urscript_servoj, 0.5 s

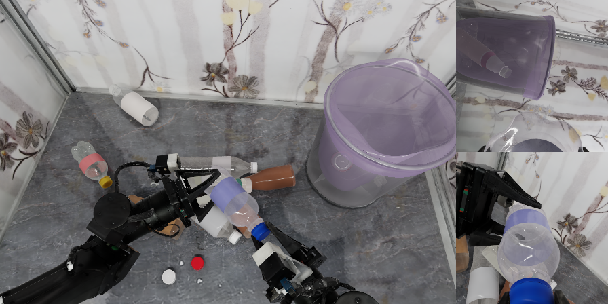R joints 44 58 34 14 5 -23, 272 -56 251, 75 63 -18, 65 -66 39, 29. L joints -22 94 40 59 33 -103, 369 39 228, 53 -85 5, 13 14 98, 56. Camera 149 -9 751, 49 5 -87, 9 -100 -1
servoj([0.7727, 1.0190, 0.5949, 0.2524, 0.0835, -0.4038]) # right
rq_move(178) # right
servoj([-0.3927, 1.6479, 0.7017, 1.0215, 0.5801, -1.8044]) # left
rq_move(107) # left

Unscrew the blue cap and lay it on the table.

servoj([0.7725, 0.8990, 0.5573, 0.1809, 0.0538, -0.4950]) # right
rq_move(255) # right
servoj([-0.3964, 1.6537, 0.7030, 1.0279, 0.5934, -1.8064]) # left
rq_move(213) # left
